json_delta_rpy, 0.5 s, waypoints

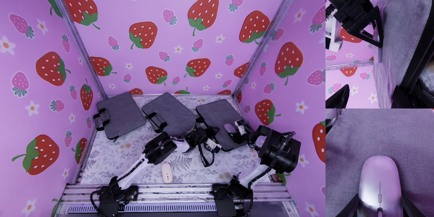R 346 -420 46, 74 31 -60, 39 -92 0, 58. L 330 -282 64, 42 -88 -23, -11 20 -97, 92. Camera -123 63 879, 64 0 -77, -1 -100 -1

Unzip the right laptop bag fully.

{"right": {"position": {"x": -6.6, "y": -1.6, "z": -12.1}, "rotation": {"roll": -0.6, "pitch": 2.9, "yaw": -0.5}, "grip": 0.55}, "left": {"position": {"x": 2.6, "y": 0.8, "z": 1.9}, "rotation": {"roll": -0.3, "pitch": -0.3, "yaw": 0.7}, "grip": 1.00}}
